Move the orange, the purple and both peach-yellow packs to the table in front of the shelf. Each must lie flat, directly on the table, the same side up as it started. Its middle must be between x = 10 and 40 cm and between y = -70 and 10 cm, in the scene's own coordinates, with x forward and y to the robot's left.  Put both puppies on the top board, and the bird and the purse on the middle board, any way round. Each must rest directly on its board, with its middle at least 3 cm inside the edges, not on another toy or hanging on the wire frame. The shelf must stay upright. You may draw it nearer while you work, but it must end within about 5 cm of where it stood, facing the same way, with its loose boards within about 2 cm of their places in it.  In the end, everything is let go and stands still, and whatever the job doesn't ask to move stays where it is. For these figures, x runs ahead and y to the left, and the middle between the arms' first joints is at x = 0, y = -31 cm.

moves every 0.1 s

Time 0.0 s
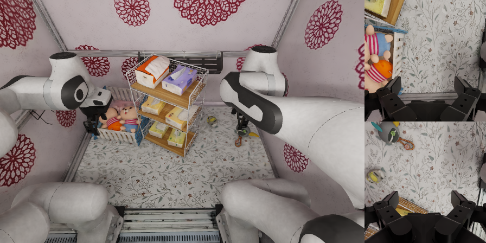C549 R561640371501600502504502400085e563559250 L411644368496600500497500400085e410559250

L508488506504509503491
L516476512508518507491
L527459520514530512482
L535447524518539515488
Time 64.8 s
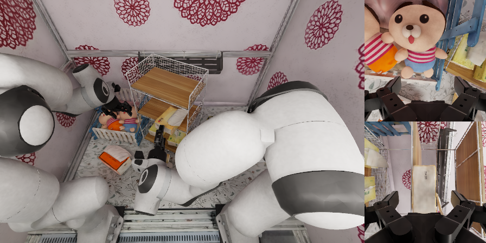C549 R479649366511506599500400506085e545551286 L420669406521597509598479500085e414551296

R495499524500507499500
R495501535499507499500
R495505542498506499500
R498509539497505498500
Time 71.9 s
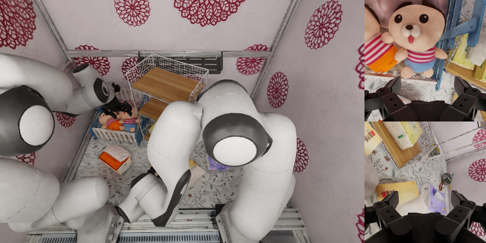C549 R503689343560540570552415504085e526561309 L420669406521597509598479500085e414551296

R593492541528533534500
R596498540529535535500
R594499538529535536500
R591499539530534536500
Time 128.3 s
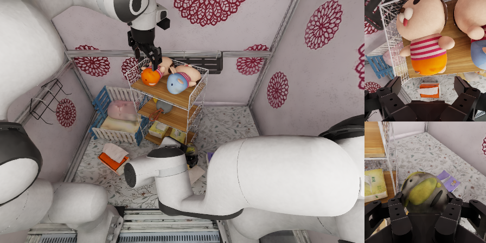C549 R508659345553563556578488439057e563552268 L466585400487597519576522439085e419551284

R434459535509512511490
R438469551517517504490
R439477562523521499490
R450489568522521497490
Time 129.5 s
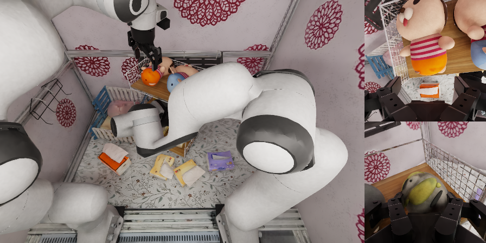C549 R499649389567547557560511421057e543553302 L466585400487597519576522439085e419551284

R503508501504499501490
R501504500504499501525
R500502501504500502525
R500501500503500502525
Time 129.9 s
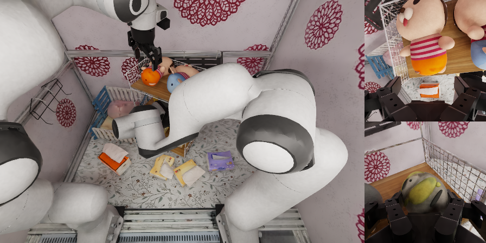C549 R500650389567546558560511421067e543553302 L466585400487597519576522439085e419551284

R499500500503500502519
R497496497503500502511
R494492495503500502500
R487487488503500502500
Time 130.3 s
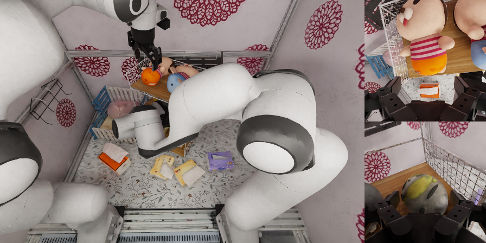C549 R499650388567546559561512421082e543553302 L466585400487597519576522439085e419551284

R480484482503500502500
R472482473503501501500
R467481466
R468484466502503501500
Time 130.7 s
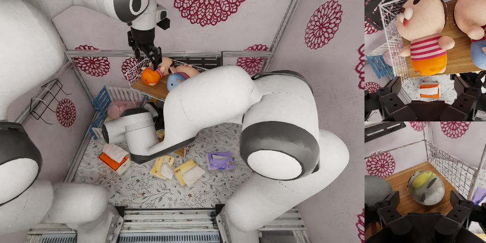C549 R492645382565545561563513423082e542553300 L466585400487597519576522439085e419551284

R469490469501503501500
R479496480501504501500
R488501489501504501500
R495504495501505501500
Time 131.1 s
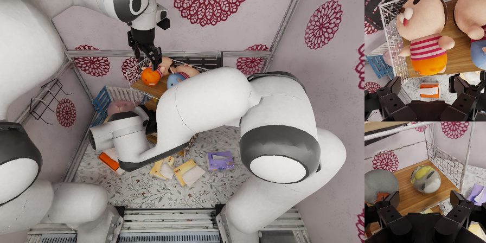C549 R486642376564545562564514424082e541553299 L466585400487597519576522439085e419551284

R499504497501505501500
R499503497501505501500
R499502497501504501500
R498501497501504501500
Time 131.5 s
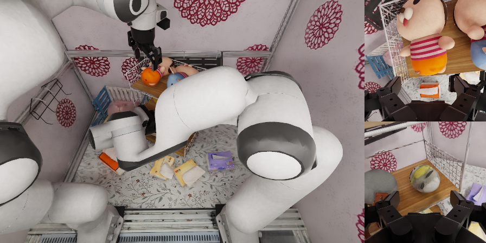C549 R486643376566545561562514423082e540554301 L466585400487597519576522439085e419551284

R498501498
R498501498
hold
hold
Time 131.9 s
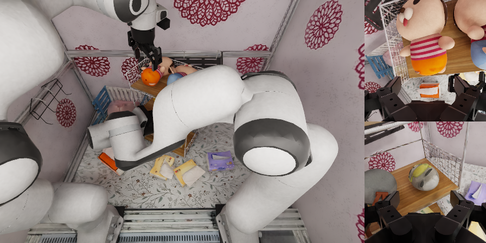C549 R485643376567545559560515421082e539554302 L466585400487597519576522439085e419551284

hold
hold
hold
hold
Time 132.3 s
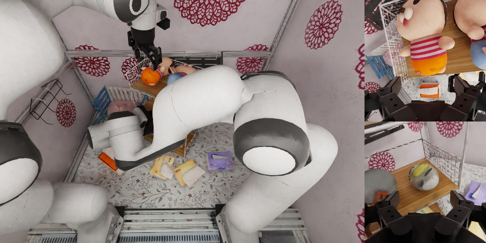C549 R485644376567545559560515421082e539554302 L466585400487597519576522439085e419551284

hold
hold
hold
hold
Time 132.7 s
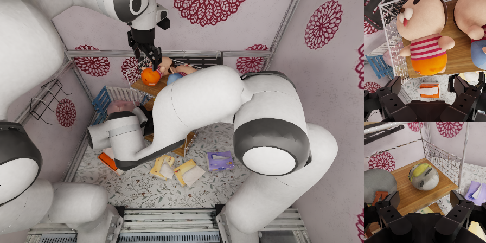C549 R485644376567545559560515421082e539554302 L466585400487597519576522439085e419551284

hold
hold
hold
hold
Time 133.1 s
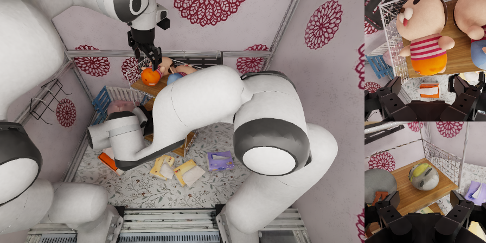C549 R485644376567545559560515421082e539554302 L466585400487597519576522439085e419551284

done
